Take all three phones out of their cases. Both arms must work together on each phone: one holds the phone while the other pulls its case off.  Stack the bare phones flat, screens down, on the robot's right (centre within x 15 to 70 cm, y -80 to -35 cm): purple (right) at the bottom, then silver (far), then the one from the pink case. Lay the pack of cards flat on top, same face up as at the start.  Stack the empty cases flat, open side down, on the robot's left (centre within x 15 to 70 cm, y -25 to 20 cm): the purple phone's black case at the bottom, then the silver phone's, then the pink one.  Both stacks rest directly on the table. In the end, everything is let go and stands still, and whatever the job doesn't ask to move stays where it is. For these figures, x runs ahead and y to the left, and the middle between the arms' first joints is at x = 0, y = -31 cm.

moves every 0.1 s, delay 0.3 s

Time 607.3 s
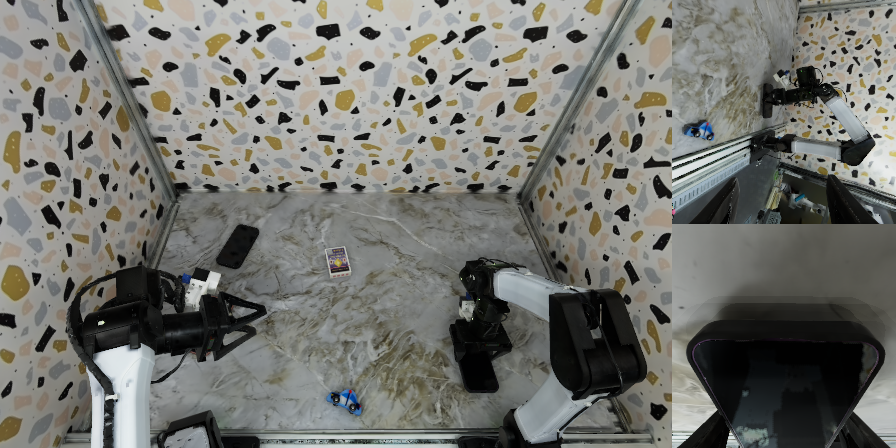C549 R582715333500596473600500500074 L468647323585540535537408516059

R500502497
R500502497
R500501498
hold
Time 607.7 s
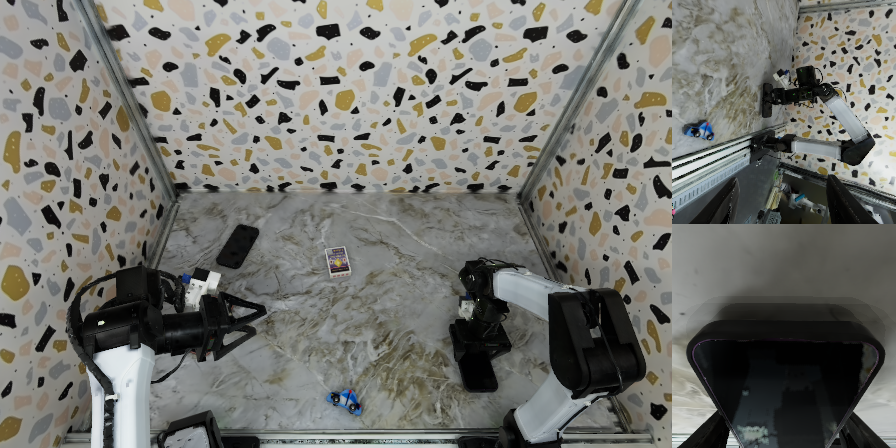C549 R582715333500596473600500500074 L468647323585540535537408516059

hold
hold
R500502500
R500504500
R500503500
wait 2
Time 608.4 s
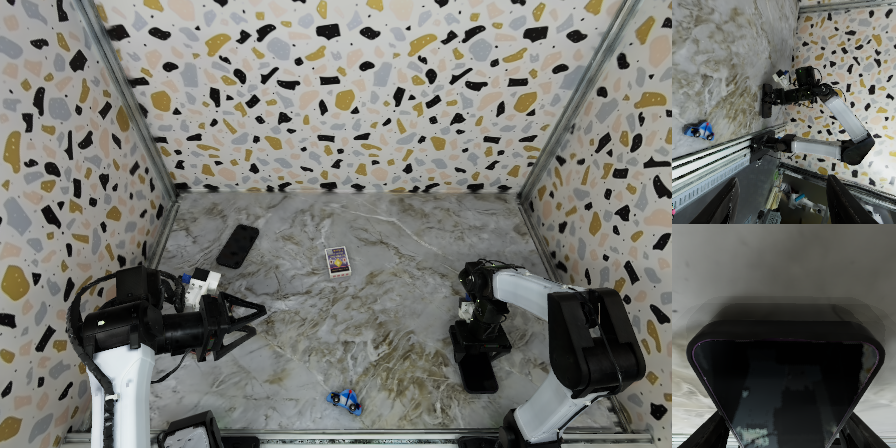C549 R582716333500596473600500500074 L468647323585540535537408516059

hold
R500502500
R500504501
R500504500
R500504501
R500504500
R500504500
R500503500
R500504500
R500503500
R500503501
R500503501
R500503500
R500503500
R500503501
R500502501
R500502500
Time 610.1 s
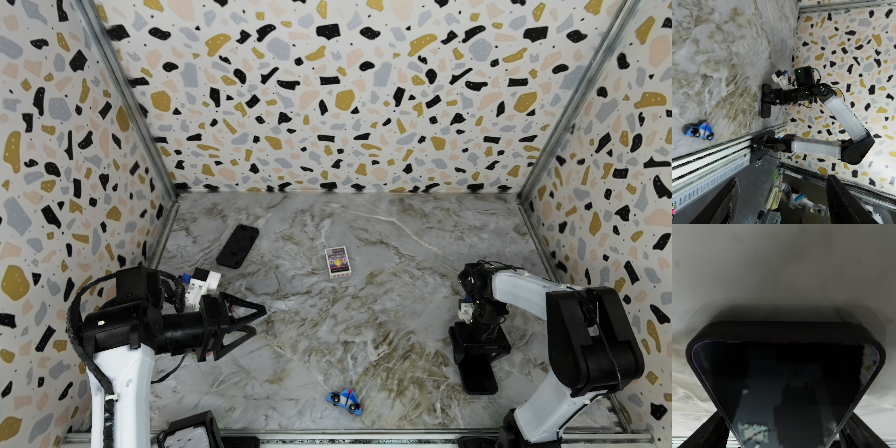C549 R582717333500596472600500500074 L468647323585540535537408516059

R500502501
R500502501
R500502501
R499502501
R499504500
R500505501
R500505501
R500504501
R500504501
R500504501
R500504501
R500504501
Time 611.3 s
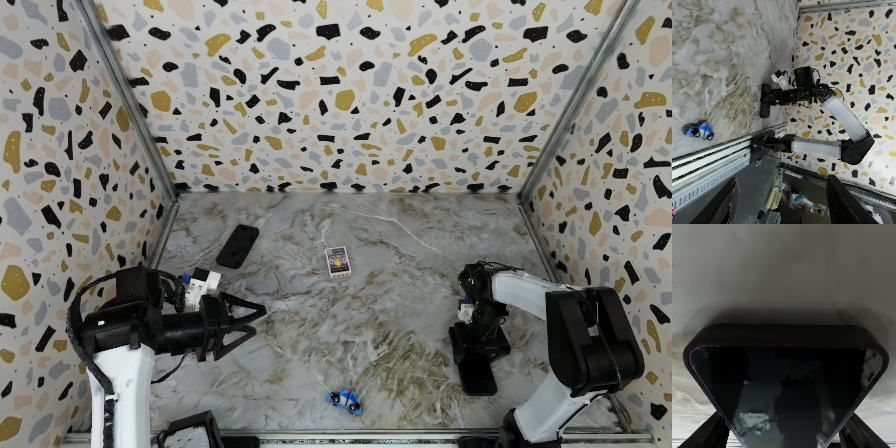C549 R582717333500596473600500500074 L468647323585540535537408516059

R500503501
R500503501
R500502501
R500502501
R499502501
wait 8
R500502501
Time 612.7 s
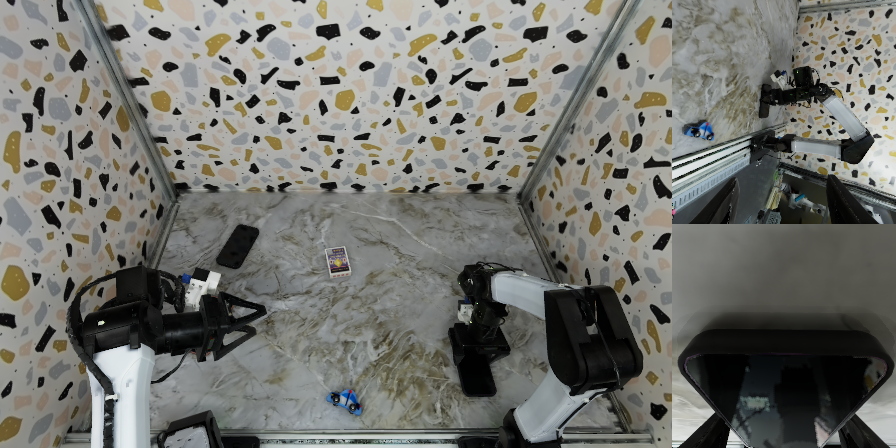C549 R582718332500596472600500500074 L468647323585540535537408516059

R500504501
R500504501
R500504501
R500503501
R500503501
R500503501
R500503501
R500503501
R500503501
R500503501
R499503501
R499503501
R500503501
R500503501
R500503501501500501514
R500503501501500501513
R499503501501500500510
R499503502
R499503501
R499503501
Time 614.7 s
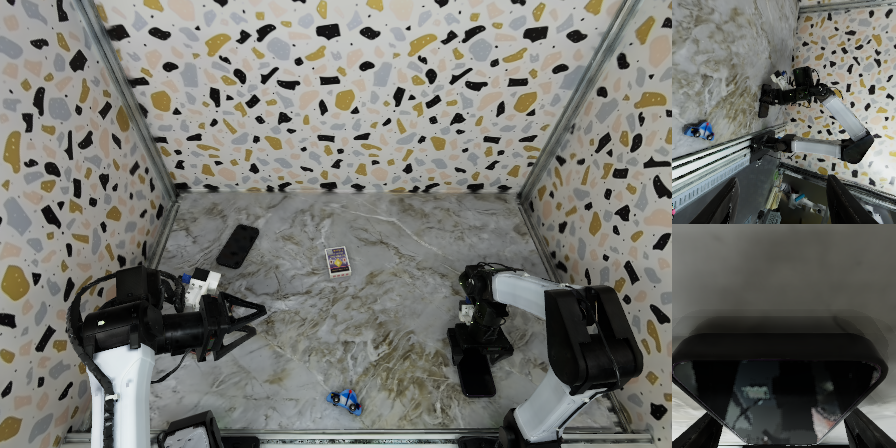C549 R583718332500596472600500500084 L468647323585540535537408516059

R499503501
R499503501
R499503501
R499503501
R499503501
R499503501
R499503500
R499503501
R499503501
R498503501
R499503501
R499503500
R499503501
R499498501
R498493501
R498490501503500500500
R498486502506500500500
R498485501513500500500
R499484502519500501500
R499483503523500501500
R499483507524500500500
R499486509518500500500
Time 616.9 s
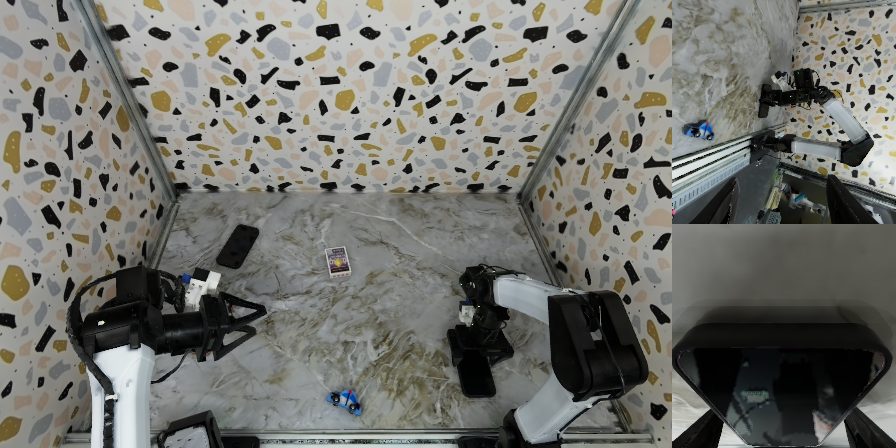C549 R582718331500597477600500500084 L468647323585540535537408516059

R500489509512501500500
R500491510507501500500
R500491507505501500500
R500491506504501500500
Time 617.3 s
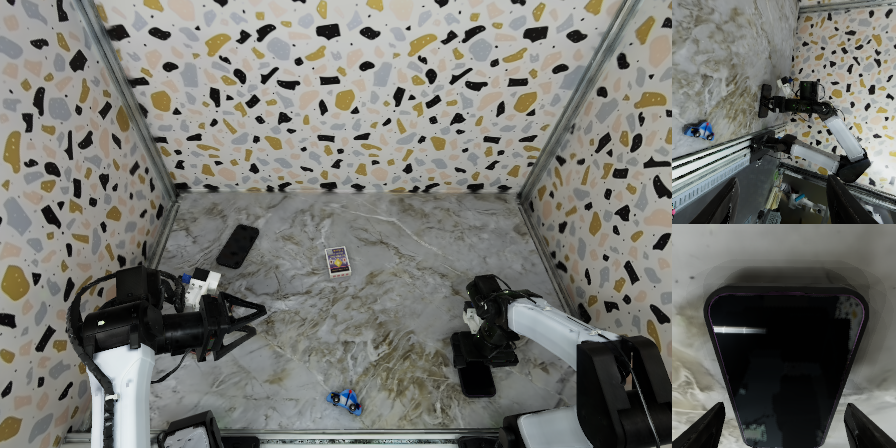C549 R582715330499600495600501501084 L468647323585540535537408516059

R500490505504501500500
R500491505503500500500
R500492504
R500495503
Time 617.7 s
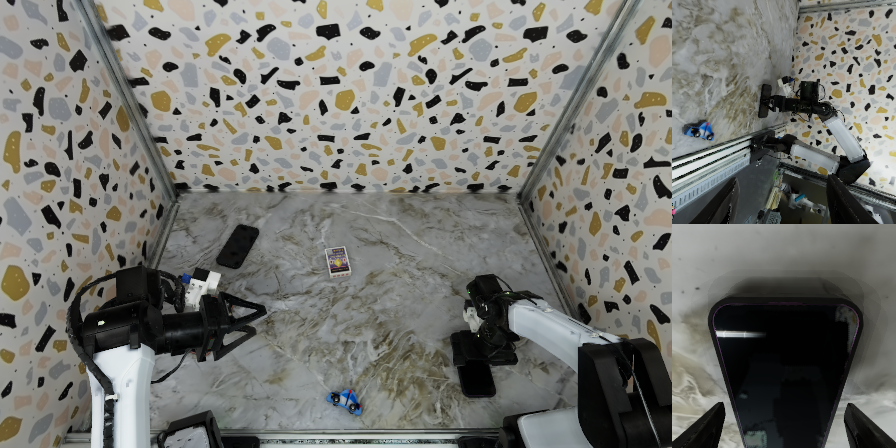C549 R582715331499600498600501500084 L468647323585540535537408516059

R500496503
R500496503
R500498502
hold
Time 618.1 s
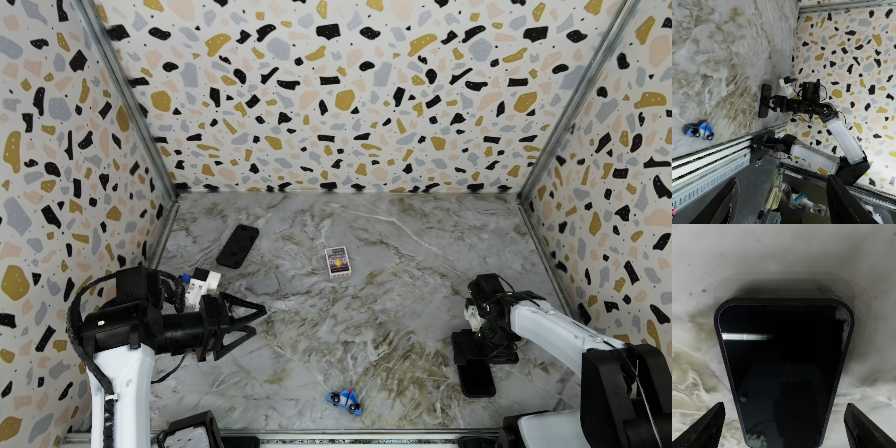C549 R582714332499600499600501500084 L468647323585540535537408516059

hold
hold
R500500500501500500469
R500500500501500500469
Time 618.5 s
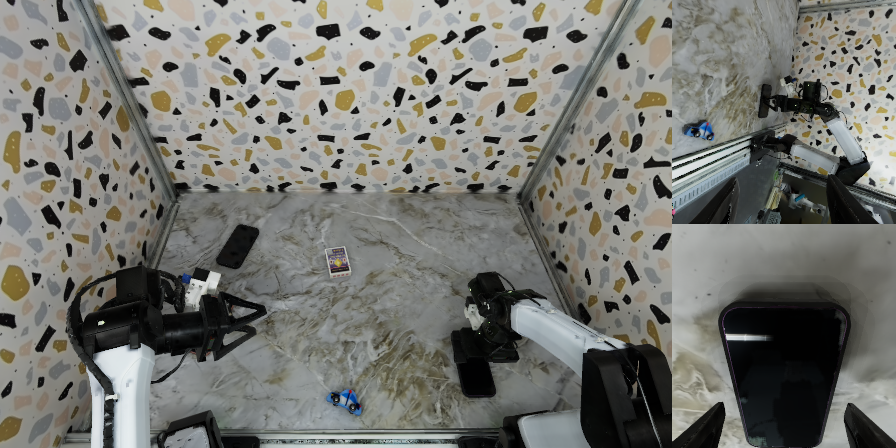C549 R582713332499600500600501500084 L468647323585540535537408516059

R500500500500500500483
hold
hold
hold
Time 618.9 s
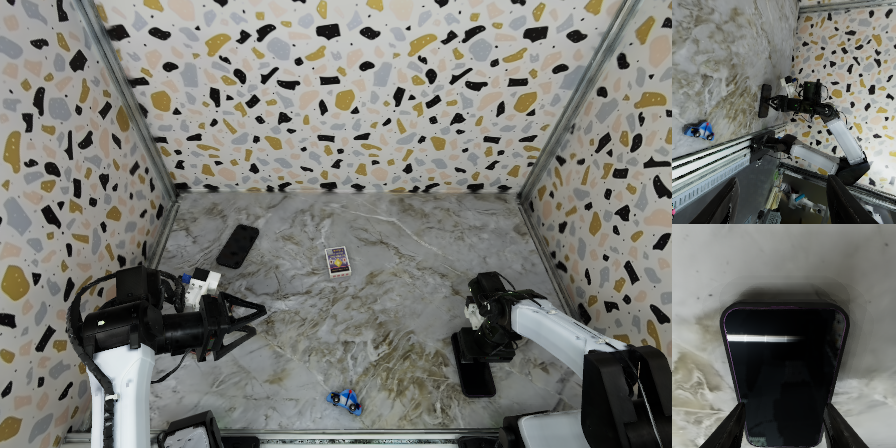C549 R582713333499600500600501500055 L468647323585540535537408516059

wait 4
R500503500
R500505500
R500506500
R500507500
R500508499
R500510499
R500509497
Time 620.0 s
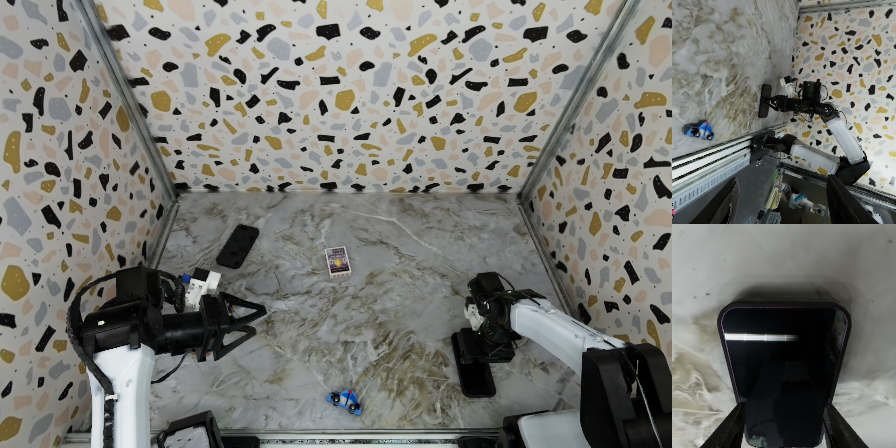C549 R582713332500600499600500500055 L468647323585540535537408516059

R501508496
R501507495
R501506495
R501506494
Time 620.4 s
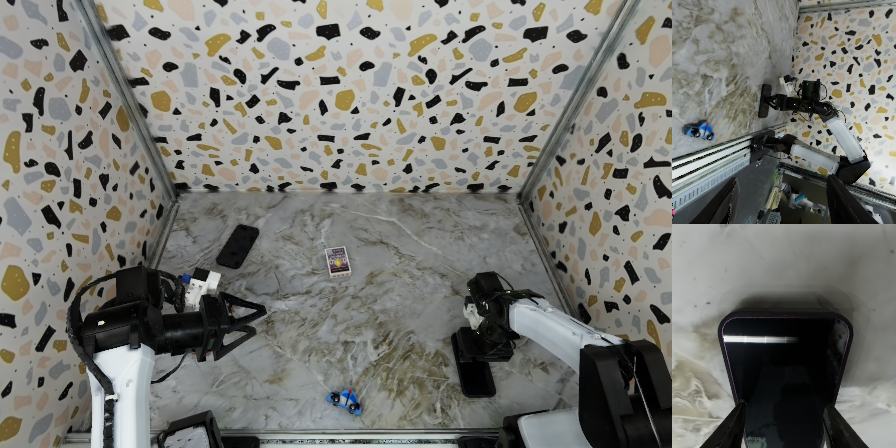C549 R582714333499600500600501500055 L468647323585540535537408516059

R501506494
R500505495
R500503498
hold
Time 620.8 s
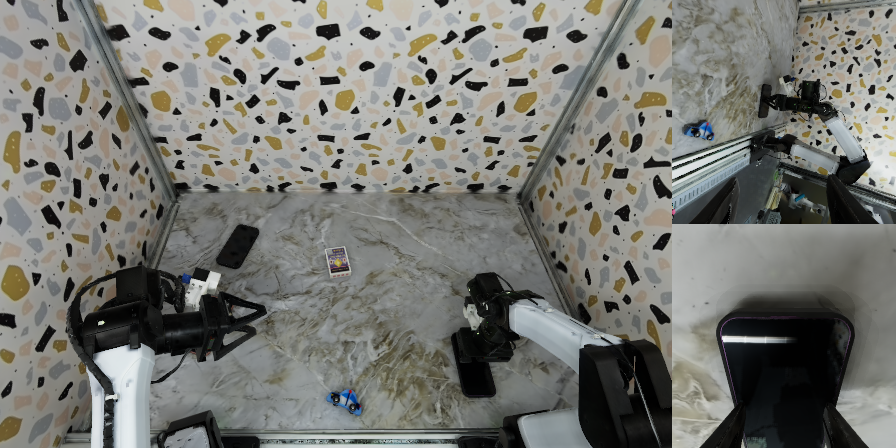C549 R582715333499600500600501500055 L468647323585540535537408516059

hold
hold
R500502500
R500503500
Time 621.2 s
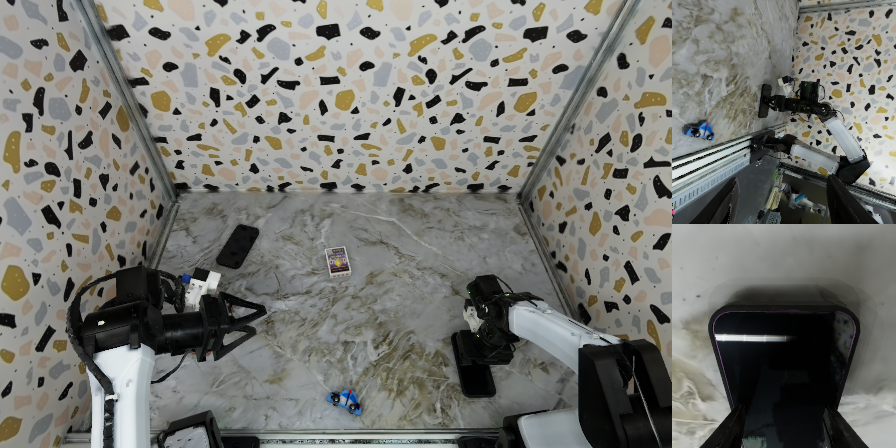C549 R582716332500600500600500500055 L468647323585540535537408516059

R500504500
R500505499
R500506499
R501507499
R501508499
R501509499
R500509499
R500509499
R500509499
R500509499
R500509499
R500509499
R500509499
R500509499
R500509499
R501509499
R501509499
R500509498
R500509498
R500509499500500499504
R500509499
R501509499
R502509498
R502509498
R502509498
R501509498
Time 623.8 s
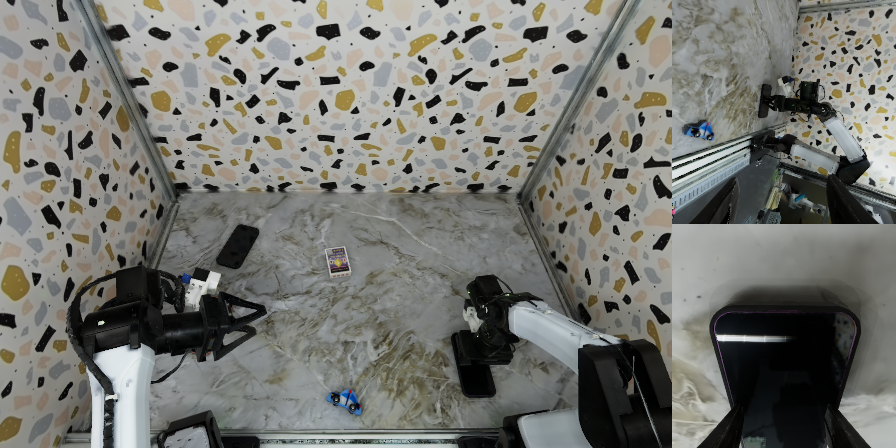C549 R582716332499600500600501500057 L468647323585540535537408516059

R501509498
R502509498
R502509498
R502509499
R501509498
R501509498
R502509498
R502509498
R502509499
R501509499
R501509498
R502509498
R502509498499500499505
R502509498499500499505
R502509498
R501509498
R501509498
R502509498
R502509498
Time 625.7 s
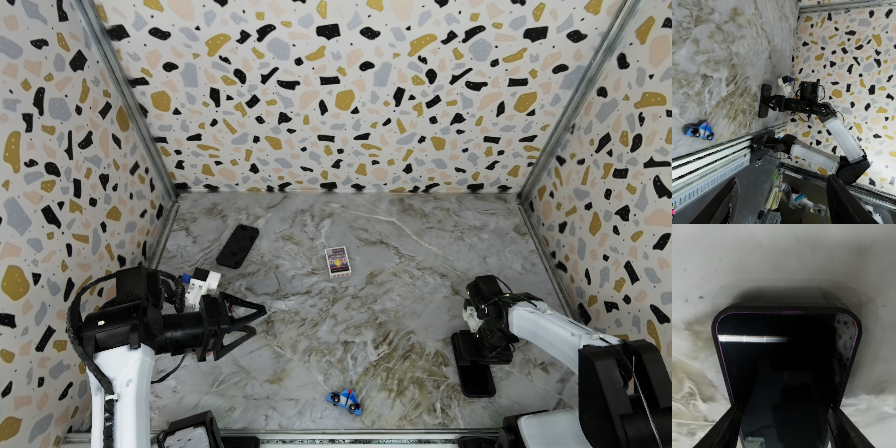C549 R582716332499600500600501501061 L468647323585540535537408516059

R502509498
R501509498
R502509498
R502509498
R502509498
R501509498
R501509498
R502509498
R502509498
R502509498
R502509498
R502509498
R502509498
R501509498
R501509498
R501509498
R502509498
R502509498
R502509498
R502509498
R502509498
R502509498
R501509498
R501509498
R502509498
R502509498
R502509498
R501509498
R502509498
R502509498
R502509498499501499507
R501509498499500499507
R502509498499500499505
R501509498
R501509497
R501509497
R501509497
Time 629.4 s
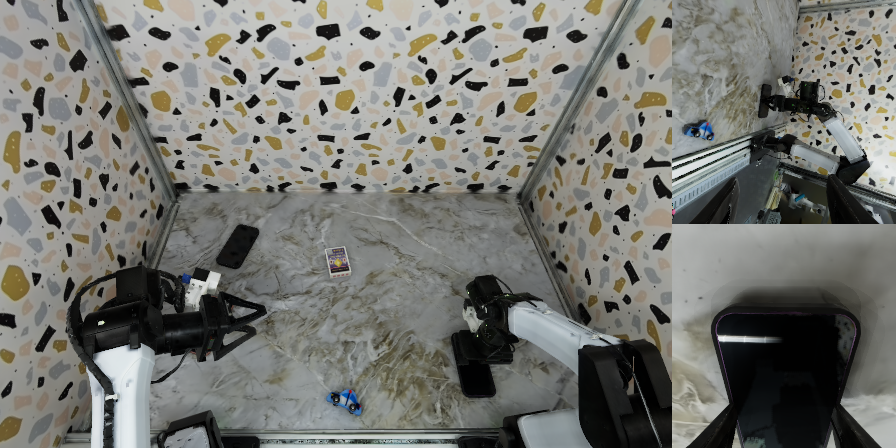C549 R582716332500600500600500501066 L468647323585540535537408516059

R501509498
R501509498
R501509497
R501509498
R501509498
R501509497
R501509498
R501509497
R501509497
R501509498
R501509498
R501509497
R501509498
R501509497
R501509497
R501509498
R501509497
R501509498
R501509498
R501509498
R501509498
R501509497
R501509498
R501509498
R501509498
R501509498
R501509498
R501509498
R501509497
R501509497
R501509498499501500505
R501509498499501500505
R501509497499500500505
R501509498499500500505
R501509498499501500505
R501509497
R501509497
R501509497
R501509497
R501509497
R501509497
R501509497
R501509497
R501509497
R501509497
R501509498
R501509497
R501509497
R501509498499500500506
R501509498499500500506
R501509497499500500506
R501509497499501500506
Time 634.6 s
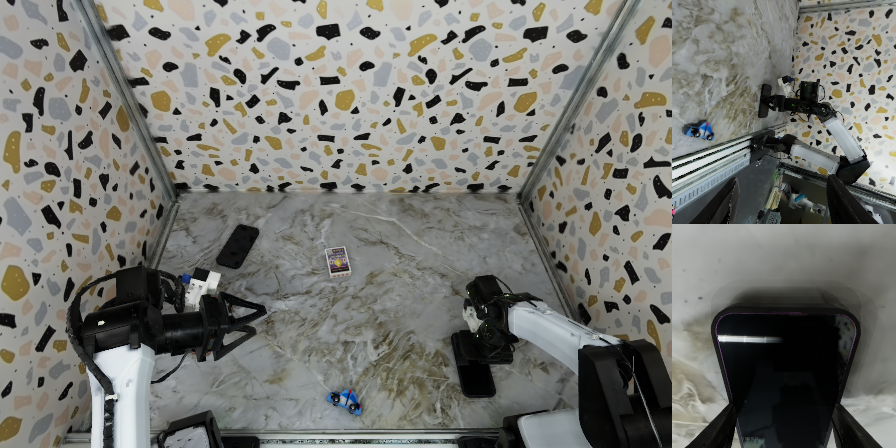C549 R582716332500600500600500501067 L468647323585540535537408516059

R501509497499501500506
R501509497499500500506
R501509498499500500506
R501509497499501500506
R501509497499500500506
R501509497499500500506
R501509497499501500506
R501509498499501500506
R501509497499500500506
R501509498499500500506
R501509498499501500506
R501509498499501500506
R501509497499500500506
R501509498499500500506
R501509497499500500507
R501509497499500500507
R501509497499501500507
R501509497499500500507
R501509497499501500507
R501509497499501500507
R501509497499500500507
R501509497499500500507
R501509497499500500507
R501509497499501500507
R501509498499501500507
R501509497499501500507
R501509497499500500507
R501509497499500500507
R501509497499501500507
R501509497499501500507
R501509498499500500507
R503509497
R504509497
R504509497
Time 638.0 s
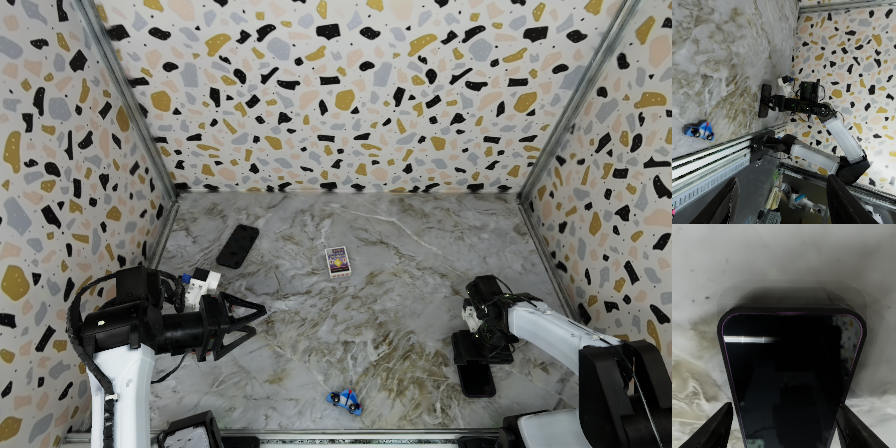C549 R581716332499600501600501501073 L468647323585540535537408516059

R503507498499501498495
R503505498499501498495
R503503498
R502501498
R502500498
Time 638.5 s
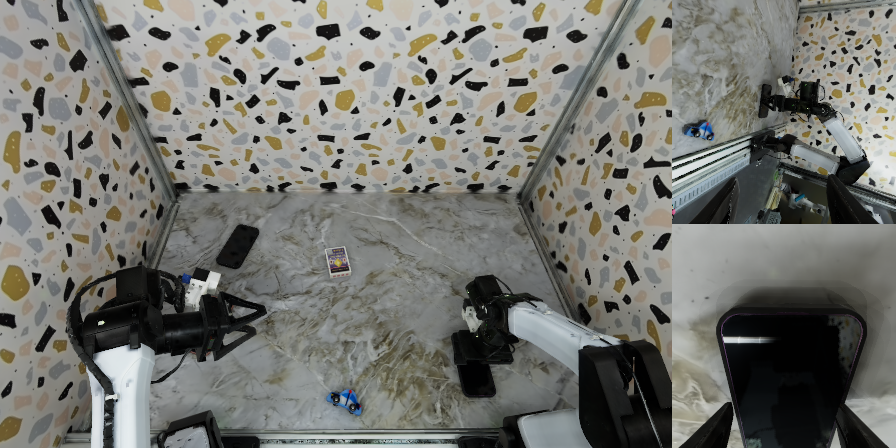C549 R582716332499600501600501501072 L468647323585540535537408516059

R502498498
R502496498
R501494499
R501494500
R501494500
R502494500
R502494500
R502495500
R501495501
R500496503
R499497504
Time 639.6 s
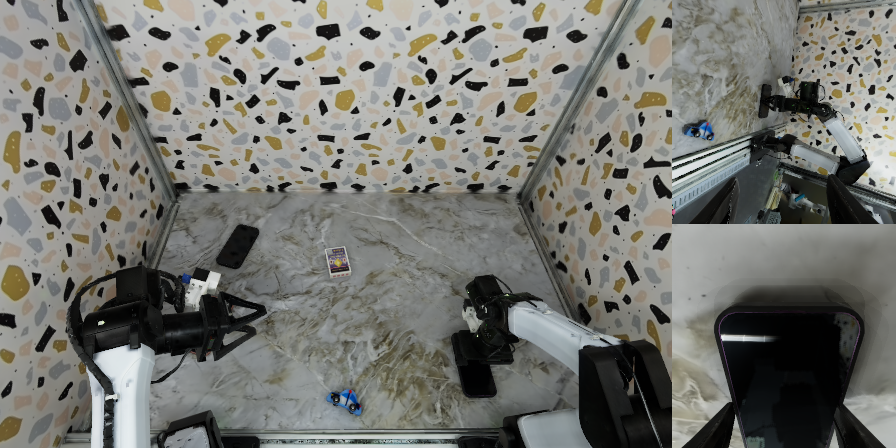C549 R582715332500600500600500501070 L468647323585540535537408516059

R499498503
R499499502
R499499502
R499500502
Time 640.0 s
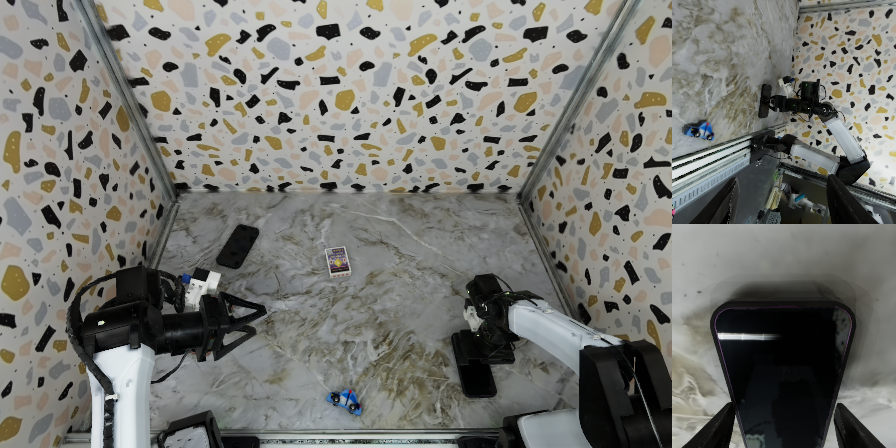C549 R582715332501600499600499500070 L468647323585540535537408516059

R499500502
R499500502
R499500502
R499500502
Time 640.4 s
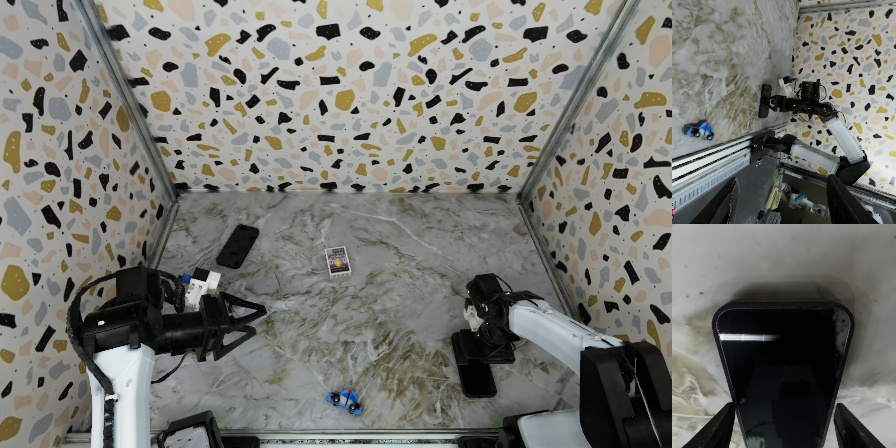C549 R582714332501600499600499500070 L468647323585540535537408516059

hold
R499500501
hold
hold
hold
hold
hold
R499500500
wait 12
R499500500
hold
hold
hold
hold
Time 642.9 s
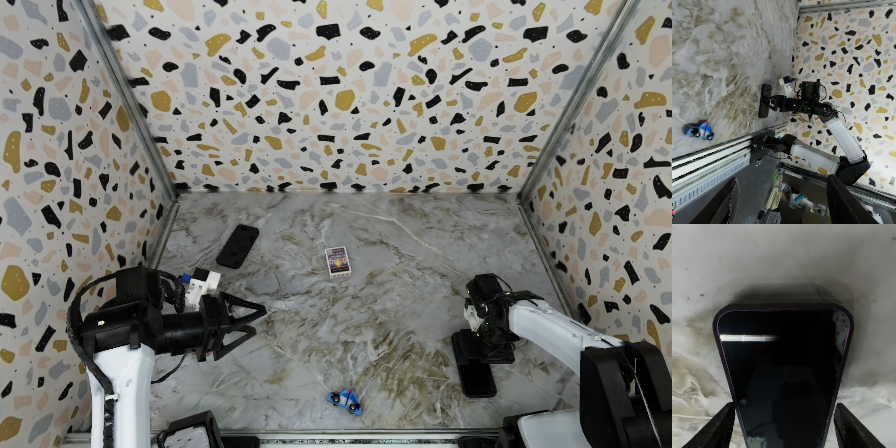C549 R582714332501600500600499500070 L468647323585540535537408516059

R500501500
R500502500
R500503499
R500504499
R500505498
R500506497
R500506496
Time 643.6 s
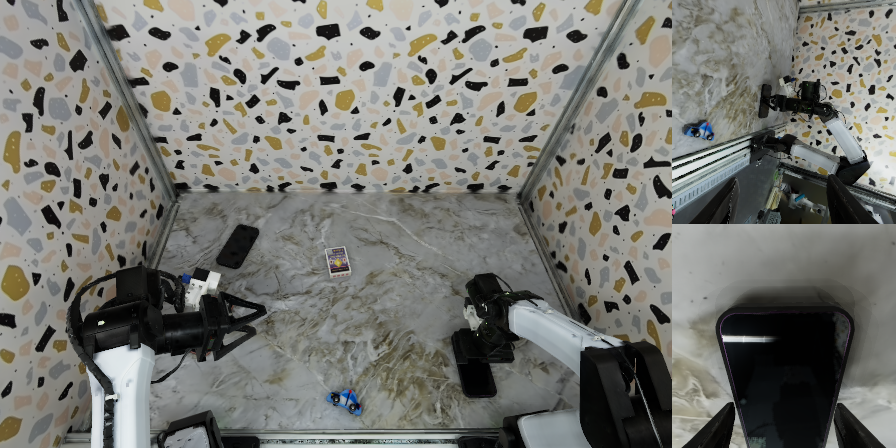C549 R582714333501600500600499500070 L468647323585540535537408516059

R501505495
R501505494
R501506494
R501505494
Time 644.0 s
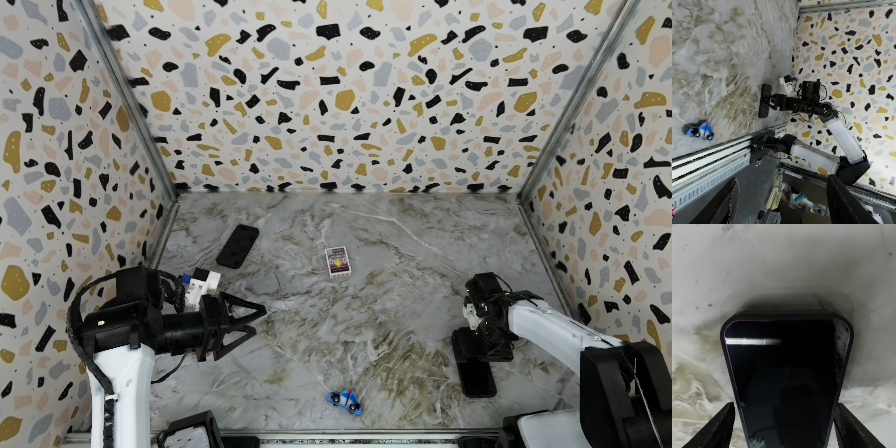C549 R582714334500600502600500500070 L468647323585540535537408516059

R501505494
R501503495
R501502497
hold
hold
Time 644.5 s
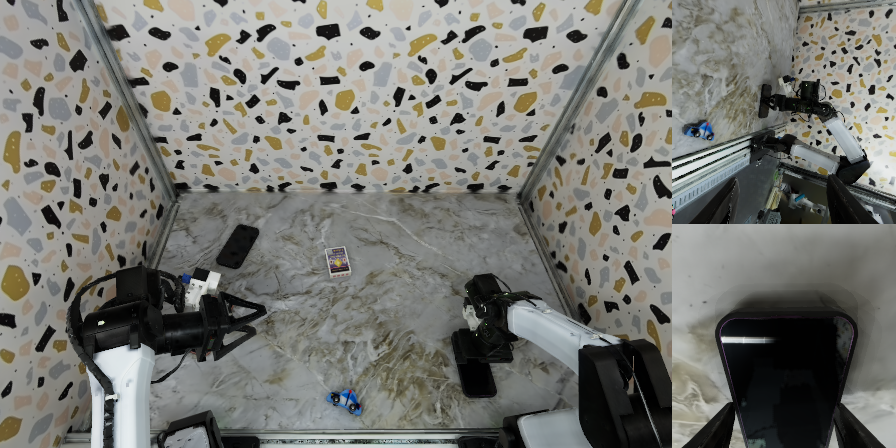C549 R582715333501600500600499500070 L468647323585540535537408516059

hold
R500502499
R501502499
R501503499
R501503499
R500503499
R500503499
R500503499
R501503499
R501503499
R500503499
R500503499
R500503499
R500503499
R500503499
R500503499
R501503499
R500503499
R500503499
R500504499
R501505499
R501506499
R501506499
R500506499
R500505499
R500505499
R500505499
R500506499
R500506499
R501505499
R501506499
R500506499
R500506499
R500505499
R500505499
R501507499
R501507499
R501508499
R501509499
R501509499
R501509499
R501509499
R501509499
R501509499
R501509499
R501509499
R501509499
R501509499
R501509499
R501509499
R501509499
R501509499
R501510499
R501511499
R501512499
R501513499
R501513499
R501513499
R501512499
R501512499
R501512499
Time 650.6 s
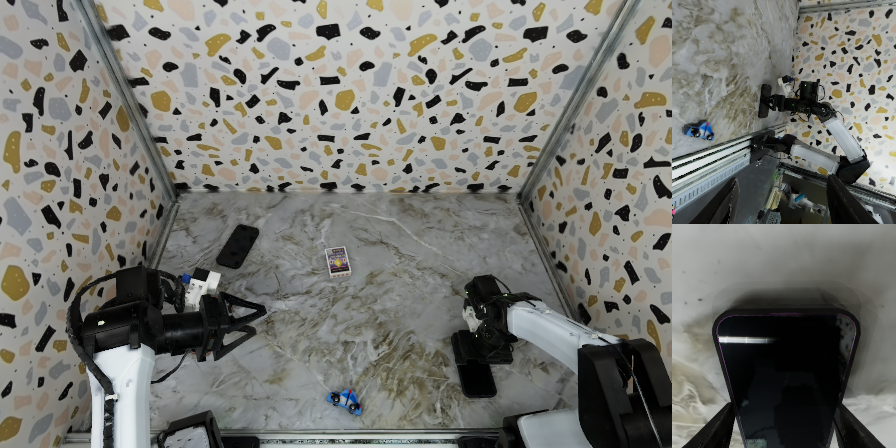C549 R582716333501600500600499500070 L468647323585540535537408516059

R501513499
R501513499
R501513499
R501512499
R501512499
R501512499
R501513499
R501513499
R501513499
R501514499
R501515499
R501516499
R501515500
R501515500
R501515500
R501515500
R501515500
R501515500
R501515500
R501515500
R501515500
R501515500
R501515500
R501515500
R501515500
R501513500
R501510500
R501508500
R500506500
R500505499
R500503499
R500500499
R500498499
R500496499
R500494499
R500494500
R500494500
R500494500
R500494500
R500494500
R500494500
R500495500
R500495500
R499495503
R499496505
R499496506503500501500
R499497506503500501500
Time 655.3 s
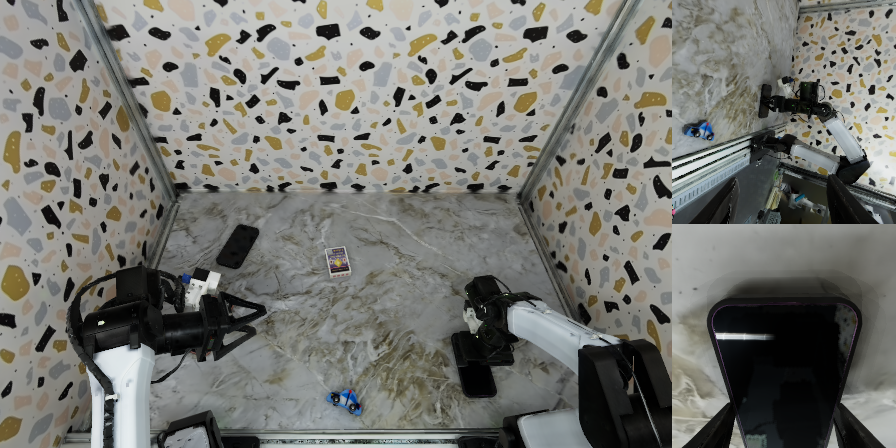C549 R582715331501600498600499500070 L468647323585540535537408516059

R499498504
R499500503
R499500502
R499501502
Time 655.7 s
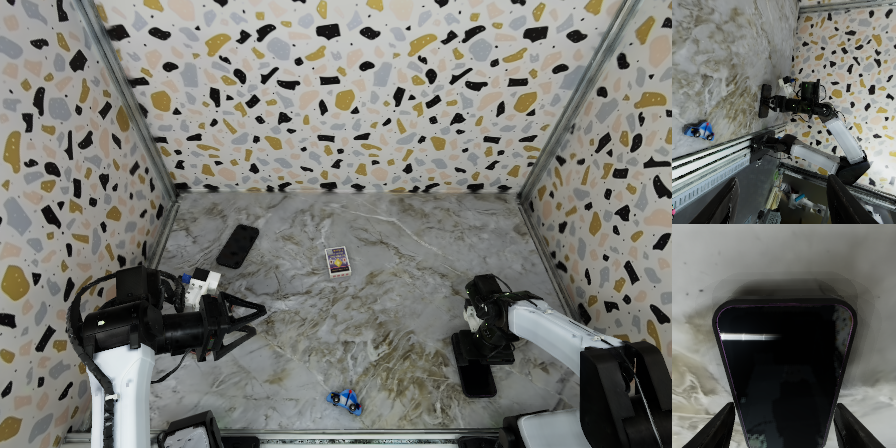C549 R582714332501600499600499500070 L468647323585540535537408516059

R499500502
R500501501501500501465
R500500501500500500465
R499501500500500500482
hold
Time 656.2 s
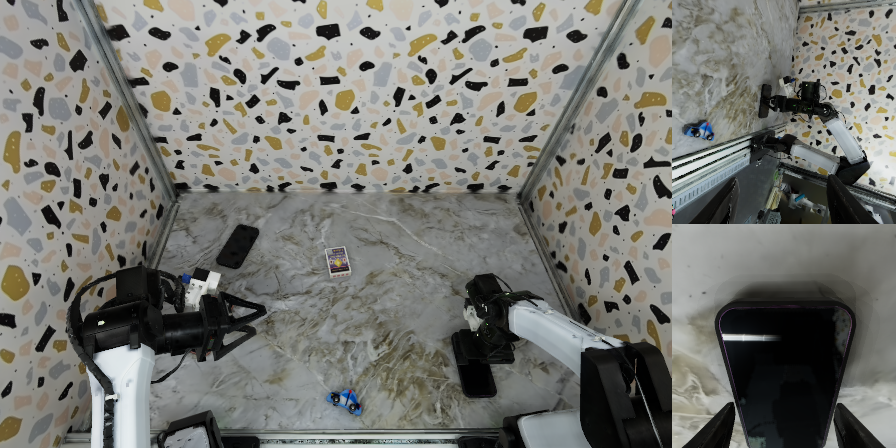C549 R582714332501600500600499500062 L468647323585540535537408516059

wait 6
R501502499
R501503499
R500504499
R500506498
R500507497
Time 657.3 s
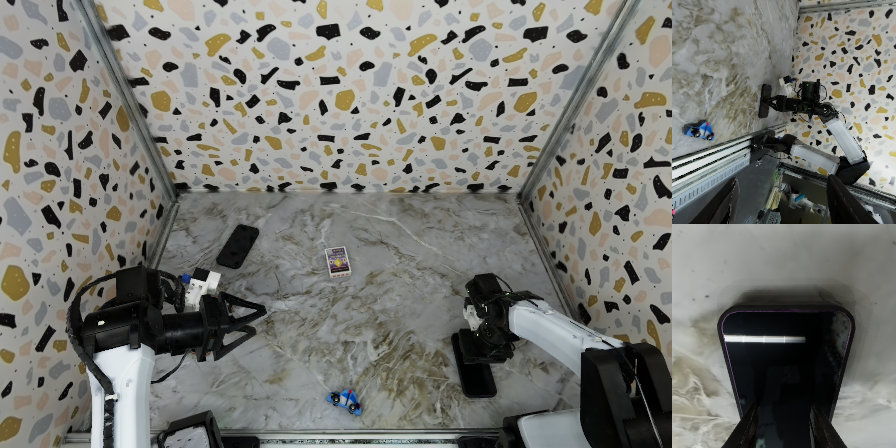C549 R582714333501600501600499500036 L468647323585540535537408516059

R501508496
R501509495
R502509494
R501508494
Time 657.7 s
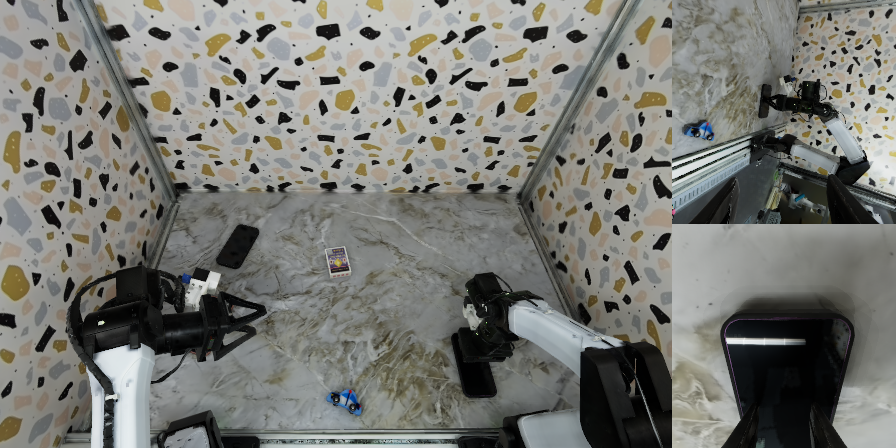C549 R582714334500600502600500500036 L468647323585540535537408516059

R501506494
R501506494
R501505494
R501505493
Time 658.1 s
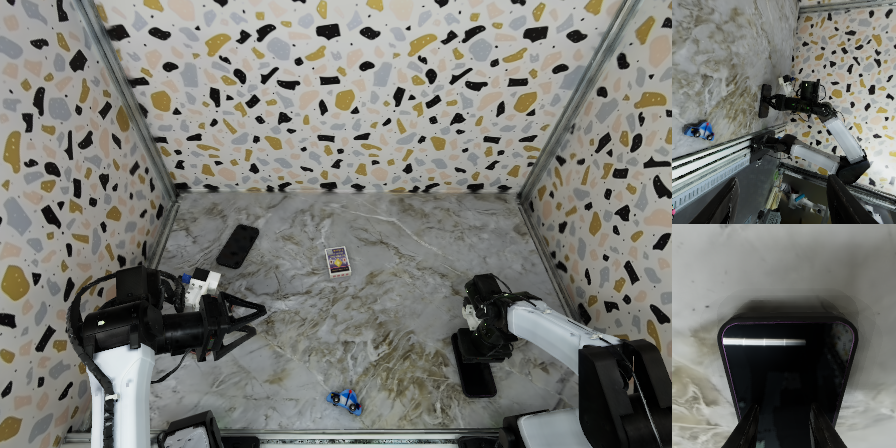C549 R582715334500600502600500500036 L468647323585540535537408516059

R501504494
R501504494
R501504494
R501504494
